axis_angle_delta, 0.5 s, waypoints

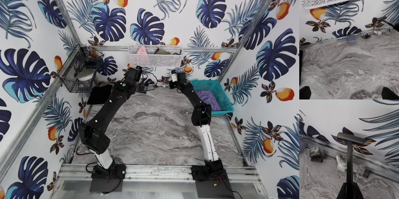R 681 -120 114, 75 33 -57, 38 -93 -4, 9. L 451 142 313, 77 -8 -63, -20 -97 -12, 93. Camera -125 63 881, 63 0 -78, 1 -100 1

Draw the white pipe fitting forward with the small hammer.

right position: 0.0 -0.6 -1.7; rotation: -0.17 0.91 -0.37 2.4; gripper: 0.0
left position: 0.0 0.0 0.0
